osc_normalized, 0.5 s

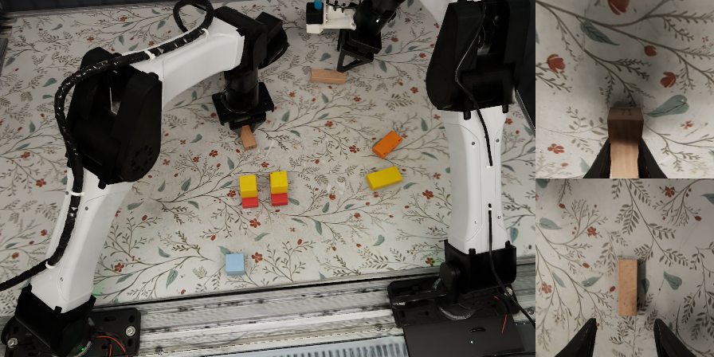R 483 -203 71, 4 33 -94, 98 -19 -3, 51. L 361 9 20, -1 1 -100, 23 -97 -1, 24. Camera -114 11 708, 46 -5 -88, -10 -100 0

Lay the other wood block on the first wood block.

[0.000, 0.000, 0.000, 0.000, 0.000, 0.000, -0.04, -0.027, -0.008, 0.266, -0.005, -0.009, -0.124, 0.64]
